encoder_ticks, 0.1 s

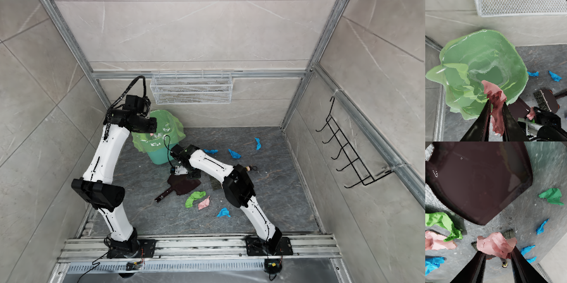R joints 50 133 121 -72 14 -42, 336 31 89, 24 -9 -97, 97 3 24, 35. L joints -10 108 127 -72 -2 -7, 456 231 321, 60 -6 -79, -6 -100 4, 17. Camera -121 -51 902, 64 -1 -77, -1 -100 0
2619,3560,3420,1224,2209,1570,35,1932,3275,3493,1233,2020,1965,17

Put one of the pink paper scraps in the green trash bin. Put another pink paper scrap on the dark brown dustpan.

2650,3592,3461,1196,2233,1441,33,1948,3318,3540,1212,2029,1993,17
